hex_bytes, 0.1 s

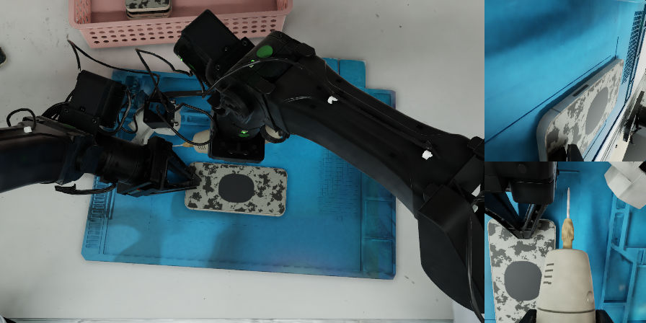R -18 765 293, -19 98 8, 5 -8 100, 35. L -74 838 255, 80 60 -8, 60 -80 -6, 0. Camera 859, 0 95 32, 100 0 0

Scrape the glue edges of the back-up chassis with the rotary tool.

7E68047F68037DD80BFFF800800800800800800FFF
